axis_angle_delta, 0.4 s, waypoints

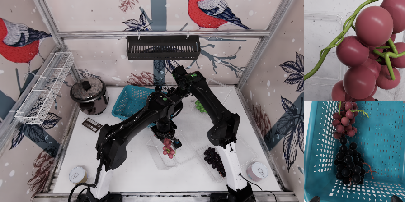R 430 -17 184, 7 49 -87, 99 -16 -1, 69. L 240 0 163, -17 -12 -98, -48 87 -2, 29. Camera -118 61 885, 64 0 -77, -1 -100 -1

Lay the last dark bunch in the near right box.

right position: 0.4 0.6 -0.3; rotation: -0.64 -0.40 -0.66 1.6; gripper: 6.8
left position: -1.0 0.3 1.5; rotation: -0.65 -0.20 -0.73 3.0; gripper: 0.3
